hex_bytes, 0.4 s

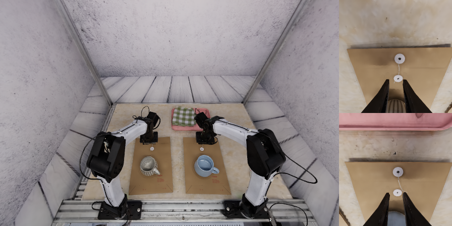R 201 747 405, 0 99 12, 100 1 -2, 25. L -127 747 406, -1 99 12, 100 1 5, 25. Camera 802, -1 75 66, 100 1 0

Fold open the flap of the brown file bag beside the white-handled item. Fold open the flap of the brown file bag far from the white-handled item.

7CC873962800800800BA07C885E94C800800800BAE
